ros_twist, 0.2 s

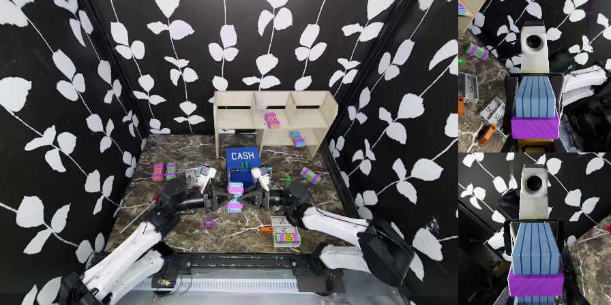R 164 16 279, -7 99 14, 65 15 -74, 49. L 164 53 290, 18 -98 -6, -67 -17 72, 26. Camera -134 55 883, 64 0 -77, 1 -100 1

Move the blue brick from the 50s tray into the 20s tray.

right_twist: {linear: {x: 0.000, y: -0.013, z: -0.007}, angular: {x: -0.01, y: 0.00, z: 0.02}}
right_gripper: {position: 0.049}
left_twist: {linear: {x: 0.000, y: 0.000, z: 0.000}, angular: {x: 0.00, y: 0.00, z: 0.00}}
left_gripper: {position: 0.010}
